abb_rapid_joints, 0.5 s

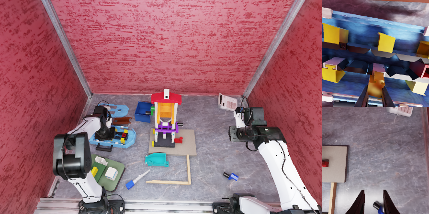R joints 0 66 66 -58 -1 0, 288 -304 227, 53 0 -85, 0 -100 0, 27. L joints 6 101 65 -43 2 3, 346 338 57, 19 -1 -98, 6 -100 3, 21. Camera -122 37 898, 65 1 -76, 2 -100 1
T_ROB_R: MoveAbsJ [0.0,66.1,66.3,-58.0,-0.7,0.1], vmax, fine, tool0;
T_ROB_R: g_MoveTo 27.1;
T_ROB_L: MoveAbsJ [6.2,100.7,64.7,-43.5,2.1,2.6], vmax, fine, tool0;
T_ROB_L: g_MoveTo 20.8;

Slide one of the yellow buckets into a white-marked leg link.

T_ROB_R: g_MoveTo 27.4;
T_ROB_L: MoveAbsJ [6.1,102.2,63.0,-40.0,2.1,2.7], vmax, fine, tool0;
T_ROB_L: g_MoveTo 0.0;
